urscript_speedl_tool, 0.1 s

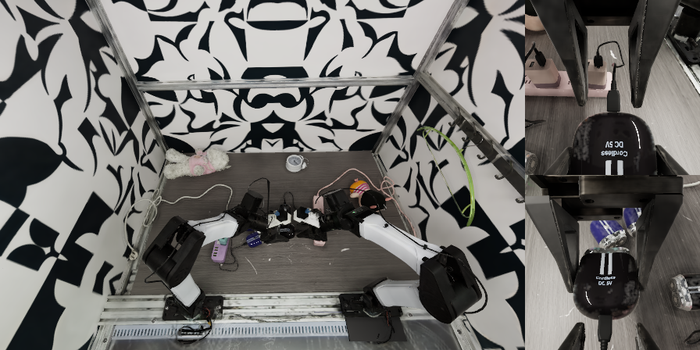R 139 772 352, -74 66 7, 10 1 99, 39. L 86 791 354, 89 45 -9, -10 -1 -100, 57. Camera 901, 0 78 62, 100 0 0

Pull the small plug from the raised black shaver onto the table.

speedl(in_tool([0.004, 0.002, 0.004, 0.00, 0.00, 0.00]), a=5) # right
rq_move(167) # right
speedl(in_tool([0.000, 0.000, 0.000, 0.00, 0.00, 0.00]), a=5) # left
rq_move(151) # left
